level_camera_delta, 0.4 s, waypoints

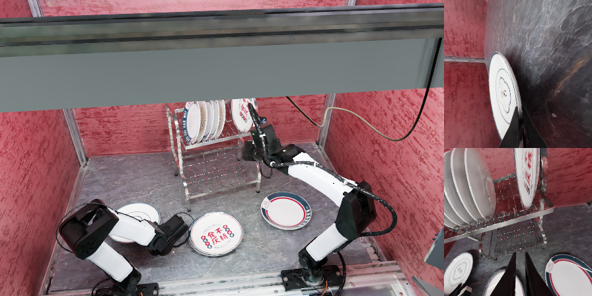R 98 756 985, -26 46 85, 96 23 17, 15. L -268 1030 826, -41 56 72, 45 81 -37, 6. Camera 1076, 0 61 79, 100 0 0

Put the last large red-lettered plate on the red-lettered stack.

R498399546534528476499 L500500500500500500494
